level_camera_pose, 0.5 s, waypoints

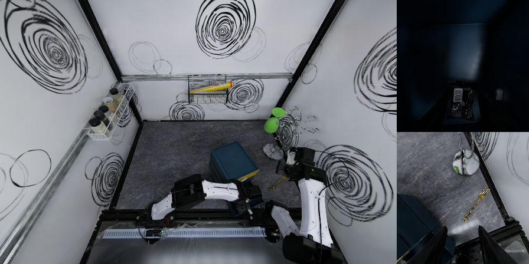R 452 691 323, 18 87 46, 93 0 -37, 55. L 237 869 200, 25 97 3, 33 -5 -94, 54. Camera 893, 0 76 65, 100 0 0
R613673331518587546593500463055 L559717300525597503533495406054

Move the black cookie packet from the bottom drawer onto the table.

L558718300521597509534502406050
